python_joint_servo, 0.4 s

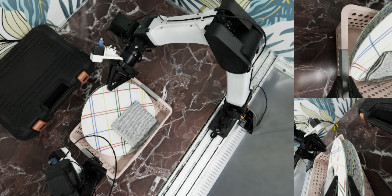R joints 8 112 74 -31 -69 -25, 373 -93 129, 0 95 -33, 73 -22 -64, 15. L joints -28 78 47 -29 10 -32, 269 123 84, 31 -39 -87, -7 -92 39, 16. Camera 145 8 755, 17 -21 -96, -80 -60 -1
right.servo_j([0.133, 1.953, 1.295, -0.544, -1.199, -0.441])
right.gripper.move(0.015)
left.servo_j([-0.497, 1.370, 0.816, -0.512, 0.181, -0.551])
left.gripper.move(0.016)

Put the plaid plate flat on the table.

right.servo_j([0.135, 1.945, 1.292, -0.527, -1.186, -0.426])
right.gripper.move(0.000)
left.servo_j([-0.500, 1.378, 0.811, -0.540, 0.174, -0.581])
left.gripper.move(0.009)
